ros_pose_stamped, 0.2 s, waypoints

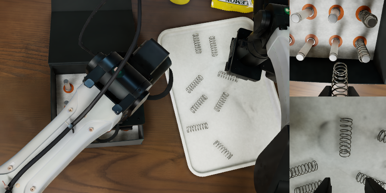R 431 -286 84, 4 4 -100, -97 26 -3, 29. L 296 -13 143, 0 1 -100, 9 -100 -1, 14. Camera 158 1 872, 24 -10 -96, 0 -99 11
right_pose: {position: {x: 0.4315, y: -0.2864, z: 0.0838}, orientation: {x: -0.610, y: 0.792, z: 0.003, w: 0.025}}
right_gripper: {position: 0.0293}
left_pose: {position: {x: 0.2957, y: -0.0133, z: 0.1433}, orientation: {x: -0.999, y: -0.046, z: -0.002, w: 0.007}}
left_gripper: {position: 0.0139}

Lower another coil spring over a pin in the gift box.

right_pose: {position: {x: 0.4266, y: -0.2970, z: 0.0664}, orientation: {x: -0.602, y: 0.798, z: 0.006, w: -0.002}}
right_gripper: {position: 0.0295}
left_pose: {position: {x: 0.2973, y: -0.0133, z: 0.1444}, orientation: {x: -0.999, y: -0.045, z: -0.007, w: 0.007}}
left_gripper: {position: 0.0000}
